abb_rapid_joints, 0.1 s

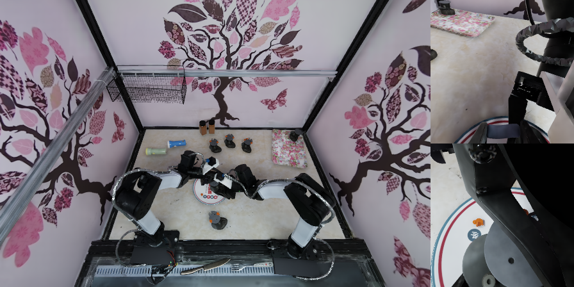R joints 43 103 42 19 -30 -23, 245 38 62, 13 81 -57, 99 -17 -1, 55. L joints -24 93 37 22 52 23, 288 44 123, 18 -91 -37, -97 -21 7, 29. Camera -145 37 903, 63 4 -78, 7 -100 1
T_ROB_R: MoveAbsJ [42.6,102.7,41.9,19.1,-30.2,-22.8], vmax, fine, tool0;
T_ROB_R: g_MoveTo 55.1;
T_ROB_L: MoveAbsJ [-24.1,92.9,36.7,21.6,51.6,23.0], vmax, fine, tool0;
T_ROB_L: g_MoveTo 29.4;

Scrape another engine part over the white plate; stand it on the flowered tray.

T_ROB_R: MoveAbsJ [42.6,102.7,41.9,19.0,-30.2,-22.8], vmax, fine, tool0;
T_ROB_R: g_MoveTo 14.2;
T_ROB_L: MoveAbsJ [-24.9,89.3,35.3,18.5,47.5,22.1], vmax, fine, tool0;
T_ROB_L: g_MoveTo 0.0;
